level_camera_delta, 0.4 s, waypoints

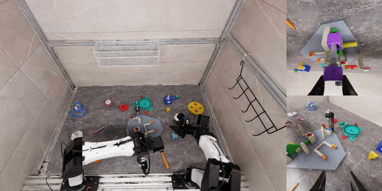R 179 760 393, -74 41 53, 58 -1 82, 39. L -10 766 285, -1 86 51, -100 3 -7, 28. Camera 896, -1 77 64, 100 1 0

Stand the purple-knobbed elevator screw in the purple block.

R500500500500500500501 L502502500504499509497
